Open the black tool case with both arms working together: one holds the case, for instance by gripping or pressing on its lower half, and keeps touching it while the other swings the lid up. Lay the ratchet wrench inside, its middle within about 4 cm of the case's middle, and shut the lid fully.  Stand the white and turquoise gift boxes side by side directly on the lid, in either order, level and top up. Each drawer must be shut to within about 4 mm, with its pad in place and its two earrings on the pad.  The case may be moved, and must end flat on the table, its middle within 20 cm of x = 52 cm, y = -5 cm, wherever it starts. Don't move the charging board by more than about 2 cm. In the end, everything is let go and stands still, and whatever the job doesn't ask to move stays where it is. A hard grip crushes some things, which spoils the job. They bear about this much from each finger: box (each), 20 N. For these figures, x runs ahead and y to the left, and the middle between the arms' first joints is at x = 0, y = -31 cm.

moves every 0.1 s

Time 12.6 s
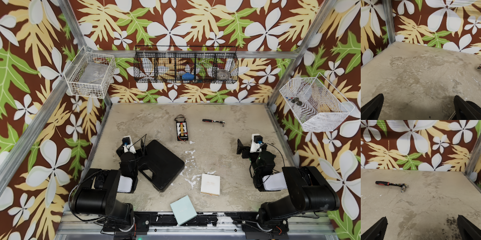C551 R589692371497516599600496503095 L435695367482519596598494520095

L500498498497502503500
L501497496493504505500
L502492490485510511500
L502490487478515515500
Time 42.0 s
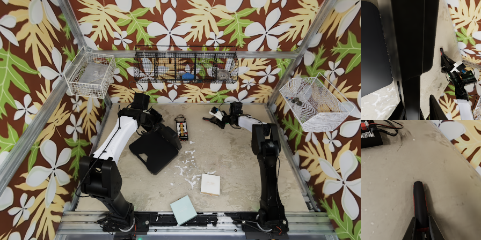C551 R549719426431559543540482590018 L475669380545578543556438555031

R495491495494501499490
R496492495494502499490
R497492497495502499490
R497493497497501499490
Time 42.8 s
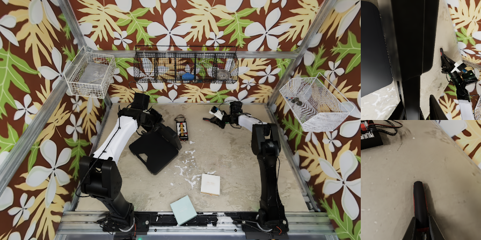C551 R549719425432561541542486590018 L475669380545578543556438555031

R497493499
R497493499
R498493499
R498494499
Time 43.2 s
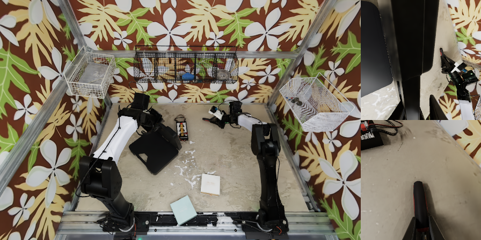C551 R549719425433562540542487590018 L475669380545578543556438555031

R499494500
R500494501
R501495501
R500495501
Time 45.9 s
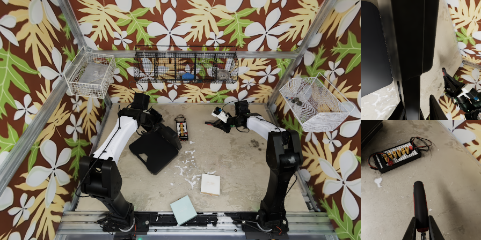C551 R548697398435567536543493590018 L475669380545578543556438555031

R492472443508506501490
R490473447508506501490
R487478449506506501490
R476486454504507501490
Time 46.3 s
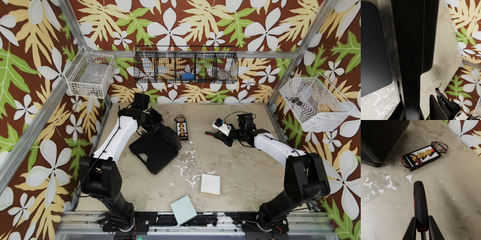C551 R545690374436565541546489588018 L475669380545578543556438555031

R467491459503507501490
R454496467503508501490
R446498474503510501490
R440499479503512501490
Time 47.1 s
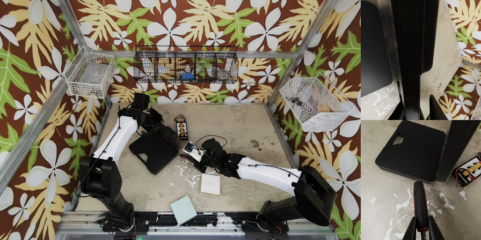C551 R508693343440568541546488588018 L475669380545578543556438555031

R432494489504516504490
R430489489506516506490
R429489487506515506490
R430493485505515506490
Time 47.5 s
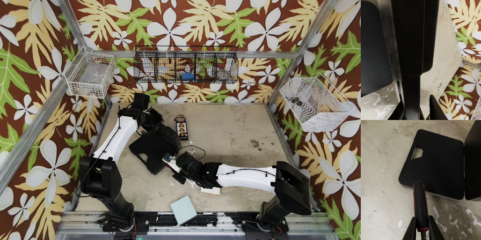C551 R486693332442567546550486585018 L475669380545578543556438555031

R430496483504515505490
R437500490503514503490
R444504497503514502490
R459509520503514501490
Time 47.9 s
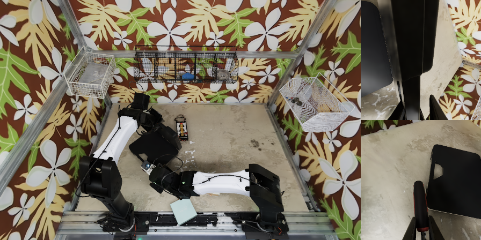C551 R465692325442565550556487582018 L475669380545578543556438555031

R469513537503513501490
R482517559503512500490
R489518576503511500490
R493518586503509500490
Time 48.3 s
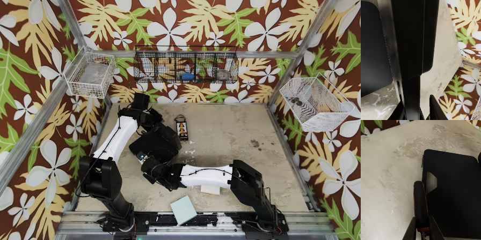C551 R460696341448565555564486576018 L475669380545578543556438555031

R492518586502507501490
R489520574502503501490
R487523565502502500490
R487527548
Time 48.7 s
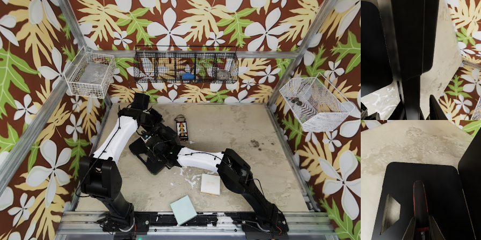C551 R460701367452564559570487571018 L475669380545578543556438555031

R487531535
R491532520
R492530513
R491522510503500502490
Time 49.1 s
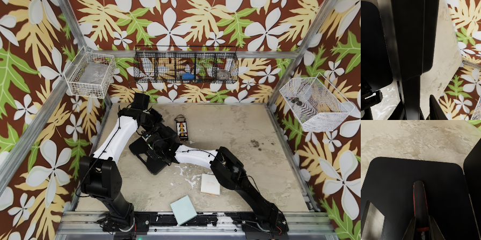C551 R459709371453567557568486572018 L475669380545578543556438555031

R491517509504501503490
R492513509504502503490
R494513509503502502490
R495514508503502501490
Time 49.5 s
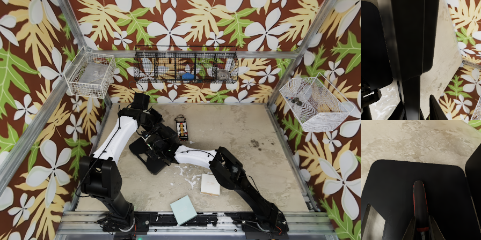C551 R458709372451566558568487572018 L475669380545578543556438555031

R496515508503502501490
R496515508503502501490
R496514508503502501490
R497513507
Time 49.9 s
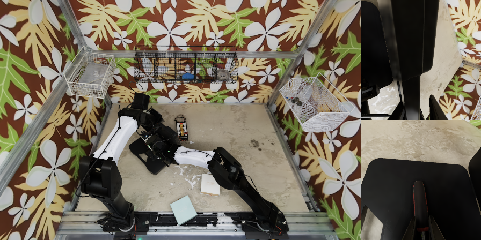C551 R458712372451565558568487572018 L475669380545578543556438555031

R499506506
R499496505
R498490504502501502490
R498490503
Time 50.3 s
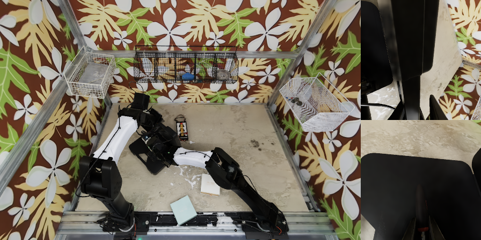C551 R458715373452565560569485571018 L475669380545578543556438555031

R499492502
R499493501
R499494500
R499495500
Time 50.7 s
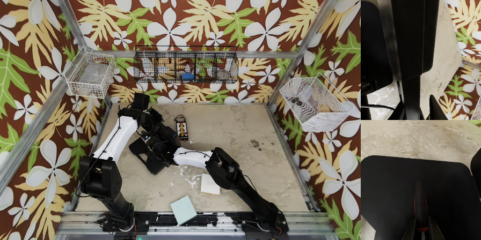C551 R457714373452564560569485571018 L475669380545578543556438555031

R500496500
R500497500
R501498499
R501498499
R501498499
R501498499
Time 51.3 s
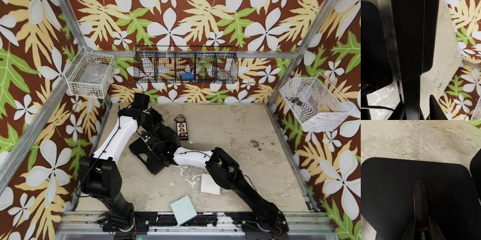C551 R457714373452564560569485571018 L475669380545578543556438555031

R500498499
R500498499
R500497500
R500497500
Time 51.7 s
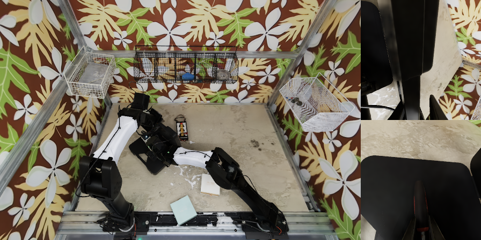C551 R457714373452564560569485571018 L475669380545578543556438555031

R499497500
R499499500
R499501500
R499507500
R499512500
R499519500
R500525500
R501530499
R502534498
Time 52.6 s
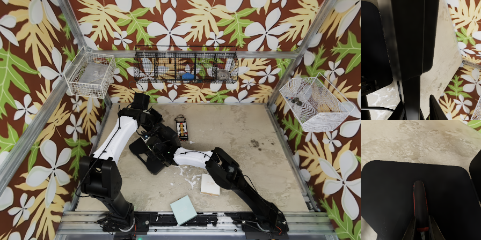C551 R457713374451562561569486571018 L475669380545578543556438555031

R503534497499499498524
R503533497498499497524
R504531497498499497520
R505530496497499495500
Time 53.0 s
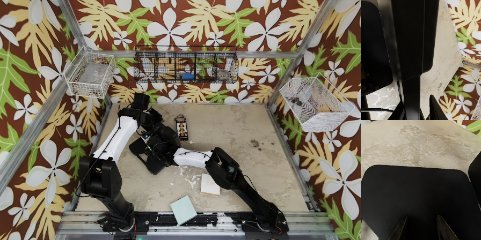C551 R456712374449560562570487570040 L475669380545578543556438555031

R505522495497499495500
R506514494496499494500
R509501491496499494500
R511486488497499495500
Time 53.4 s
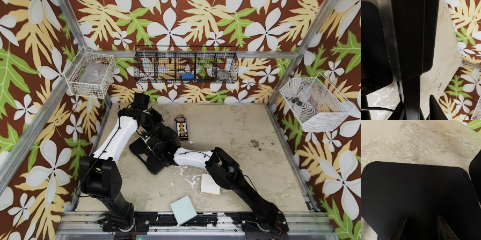C551 R457712374450562561569486571040 L475669380545578543556438555031

R512474485498499497500
R513470483
R510484471497497497540
R507503460495493495540
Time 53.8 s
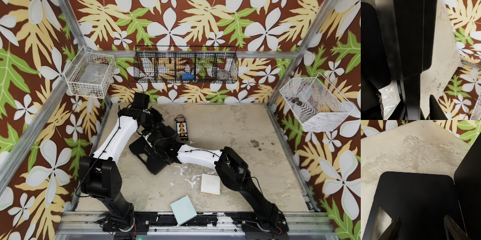C551 R459699370448560561568486572069 L476668380546578544556437554031

R506506446494490497535 L499502498
R507509433492486498516 L499502498
R523511434491486500508 L499503498
R538509441491488502500 L500503498
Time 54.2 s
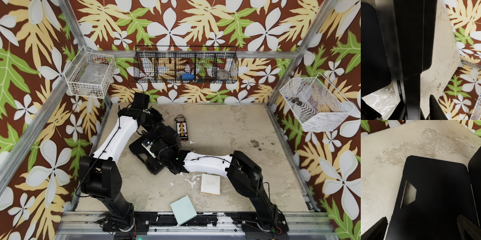C551 R465698351443565551559489580094 L476668380546578544556437554031

R561509460491493504500 L500502498
R572506474491497505500 L500502498
R574506484491500506500 L499502498
R571507489492502506500 L499502498
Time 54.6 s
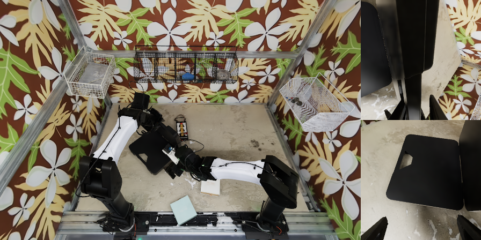C551 R489696344440565546558497581094 L476669380546578543556437554031

R552510488493501504500 L499502499
R536513487493499502500
R516516489494498501500
R508519490494498499500
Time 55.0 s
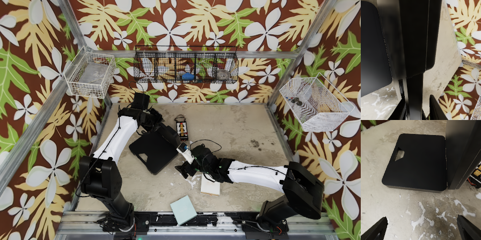C551 R501693342437563546560502580094 L476669380545578543556438555031

R503520491495498498500
R503520493495499498500
R503520493495499497500
R504520493495499497500
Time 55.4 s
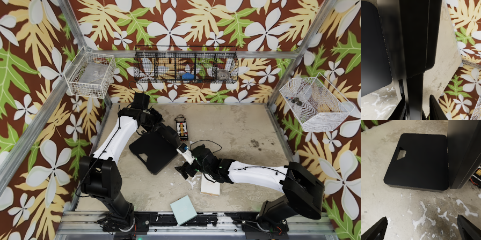C551 R501694341436563544559503581094 L476669380545578543556438555031

R504519494496499497500
R503516496497499497500
R501511498
R500506500
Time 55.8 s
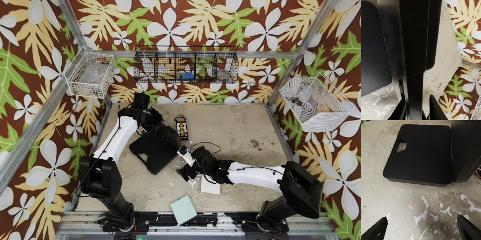C551 R501698340437566542558504581094 L476669380545578543556438555031

R500502501
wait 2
L498501498
L496502495
L489504488501500498500
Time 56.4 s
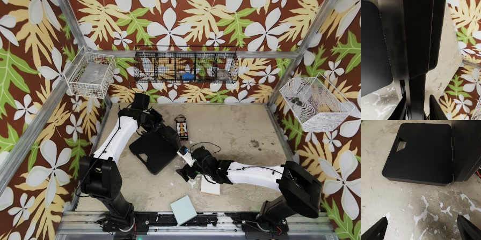C551 R502699340438566542558504581094 L475670379545579542556439555031

L483504482503500497500
L475502476507500495500
L472501473509501494500
L472506473510501493500
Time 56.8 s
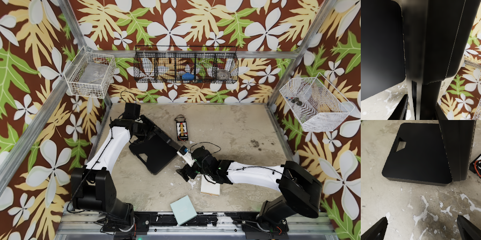C551 R502699340438566542558504581094 L466675370547577543553436556031

L474508475511502492500
L477512477512503492500
L479513479513504492500
L483516482514505492500
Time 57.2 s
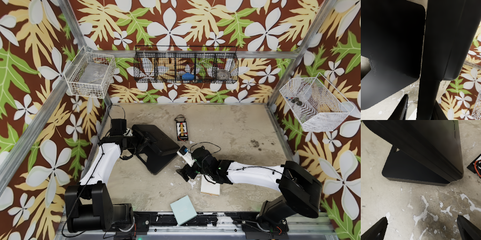C551 R502699340438566542558504581094 L456685360550572548547431555031

L485518484515505492500
L488521487516505492500
L489521490517506492500
L492517494517506493505
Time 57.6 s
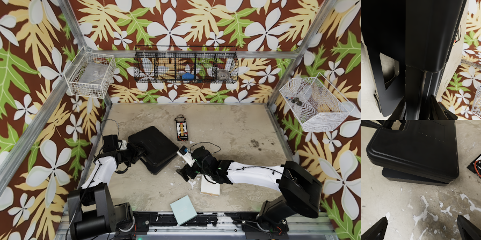C551 R502699340438566542558504581094 L450697352555566551541425552032

L494514498517506494505
L496511500515506495500
L496509501513505496500
L494502499511504498500
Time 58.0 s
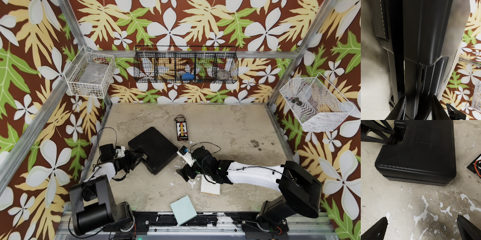C551 R502699340438566542558504581094 L447705350558561555539421547036

L493498497510504498500
L490495493509504499510
L490496488506504498510
L492497484504504498506
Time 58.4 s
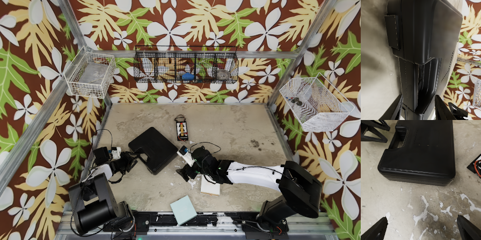C551 R502699340438566542558504581094 L442705348557558558540418542045

L494497482502504497500
L497496485502505497500
L499495489502504497500
L502493494503504497500
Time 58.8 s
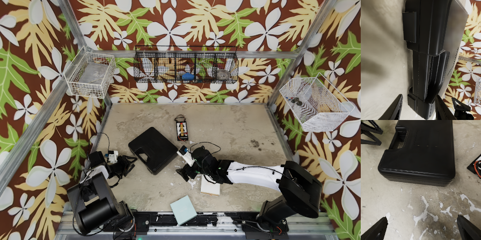C551 R501698340438566542558504581094 L439707344558558557540419542046

L503492498503503497500
L503491501503503497500
L502491502503502497500
L501491503503502497500
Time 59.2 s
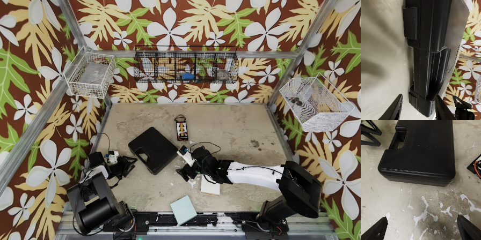C551 R501698340438566542558504581094 L440707343559558556541419542046

L501491503503501497500
L501492503503501497500
L501495501502501498500
L501497500
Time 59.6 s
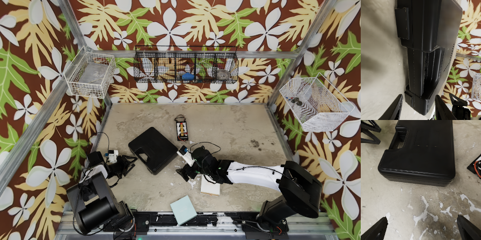C551 R501698340438566542558504581094 L440705343561555557539417539046

hold
hold
hold
hold
R507500502500502500500 L499497500
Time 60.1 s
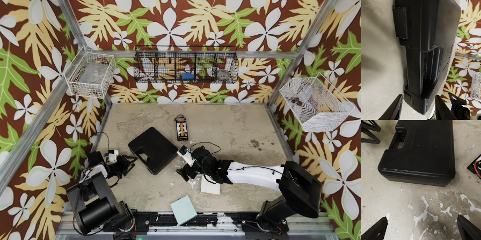C551 R501698340438566542558504581094 L440704343561555557539416539046

R514500505500504500500 L498493499
R533500512500509500500 L501484497500502501500
R549500515500512500500 L504476495501504503500
R567499520500517501500 L519469490502514507540
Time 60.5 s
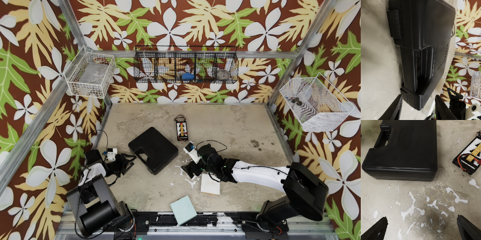C551 R512699345442566548566504575094 L439699343561555556541417537055

R574498523500520501500 L534466485501523511540
R578501523499522500500 L554469479501536515530
R578504521498522500500 L564473474500543519510
R578507519498523499500 L569482470502549522505
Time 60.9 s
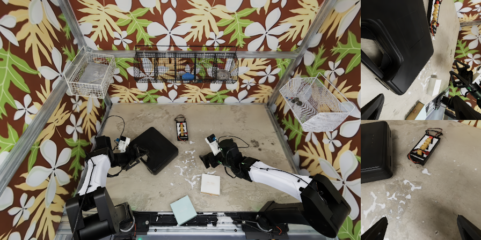C551 R534696355453564561581504558094 L453688342570560539559421515094

R578508518497524499500 L568489469504552524500
R577508518497524499500 L566500469507554524500
R577507518497525500500 L564508472508555523500
R569508515497522500500 L563513474511555522500
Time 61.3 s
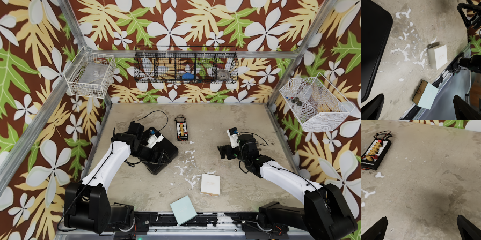C551 R564696366477564573596503528094 L481683333568573496567436461094

R560508512497519500500 L562513477514555521500
R542508506497514501500 L561515480517554519500
R529507504497509501500 L559518483518553517500
R513505501498504501500 L556528484519550516500
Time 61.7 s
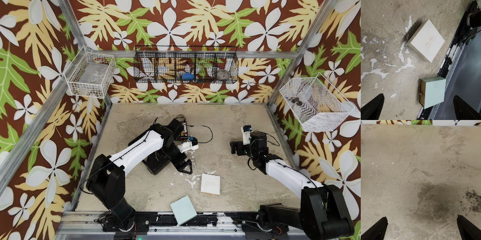C551 R580698369490565575599503511094 L506685327547584473537454420094

R503502499 L554535485519549515500
R498500499 L548538486518544513500
R498500499 L543538490517541512500
R498500499 L529530494514531509500
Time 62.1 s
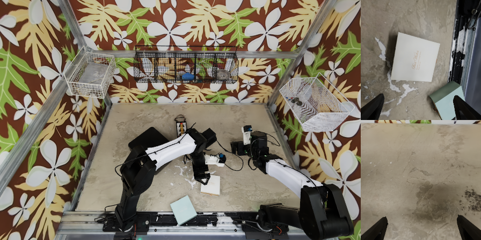C551 R580698369490566575599503510094 L526696323525592470498469405094

R498500499 L518523497511523508500
R498500499 L504514499508513507500
L497508500505507506500
L493506501504503505500
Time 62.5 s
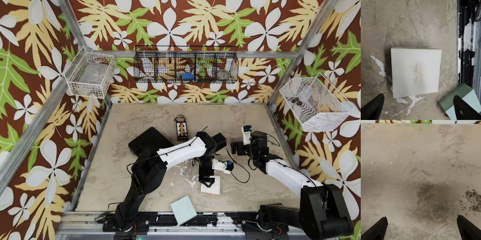C551 R580698369490566575599504511094 L530699322519594473485475404094

L493505501502502505500
L495505500502501504500
L495505500502501504500
L496505500502500504500
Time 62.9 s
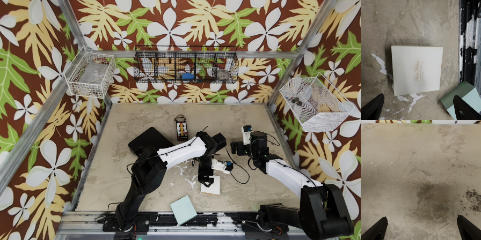C551 R580698369489566575599504511094 L529699323517595474485477404094

L497504499501500503500
L498504498
L499502498
L500502498
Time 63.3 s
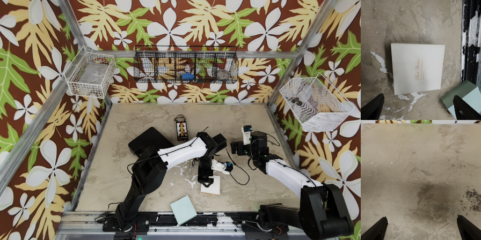C551 R580698369489566574599504511094 L529700323515596475485478404094

L500501499
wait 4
L500503499
L500506499
L501513498
L503518498501500499500
L505521499503500498500
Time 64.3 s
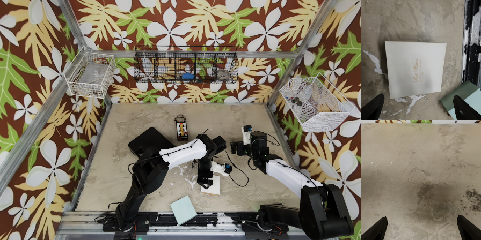C551 R580698369489566575599504511094 L528704322513596474485476404094

L506522501505500498500
L506517504506500497500
L507512505506499497500
L505509505504499497500
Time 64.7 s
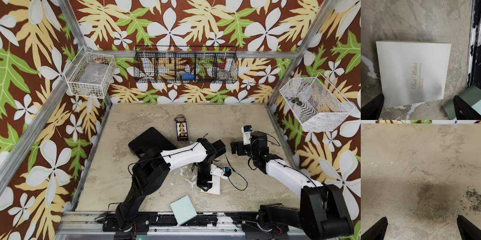C551 R580698369489566575599504511094 L528707321513596476485478403094

L505509505504500497500
L505508505503500497500
L504505504502500498500
L504502504
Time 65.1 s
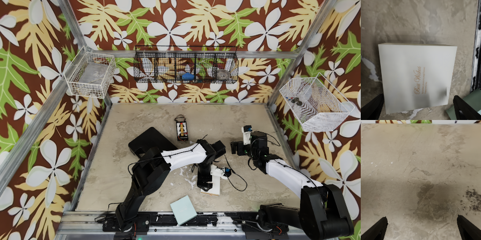C551 R580698369489566575599504511094 L528709321515596478485480403094

L503502503
L502502502
L501502501
hold
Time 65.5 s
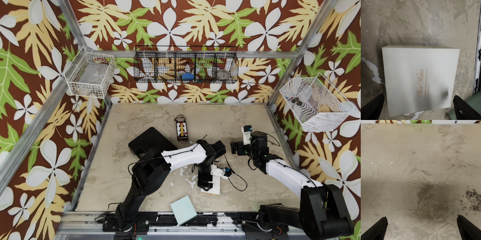C551 R580698369489566575599504511094 L529709322516597479485482403094

hold
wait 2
L499500499
L499500497
L499500495501500500500
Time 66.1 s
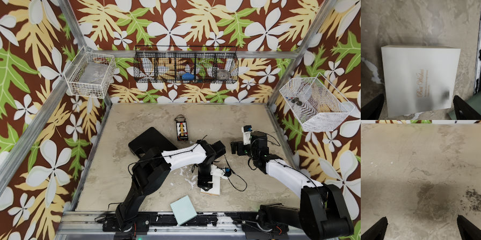C551 R580698369489566575599504511094 L529710322516597479485481403094

L499500493
L500498493504500499500
L502495495505500498500
L503492497508500496500
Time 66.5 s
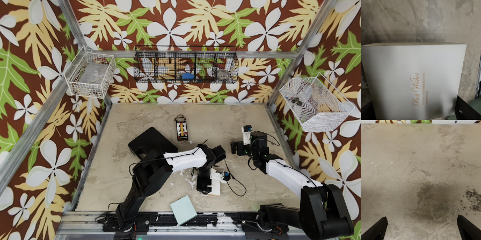C551 R580698369489566575599504511094 L528714319512597480485482403094

L504489499510500495500
L504490500510499494500
L505491502510499494500
L505493504509499495500
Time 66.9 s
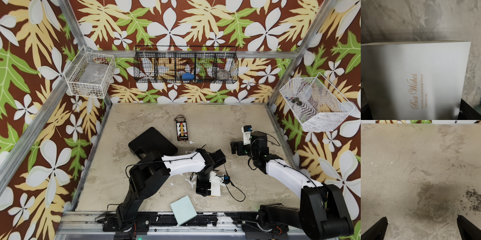C551 R580698369489566575599504511094 L527715318513598488484490402094

L506494505509499495500
L507492505507499495500
L507492506507499494500
L508491507507499494500
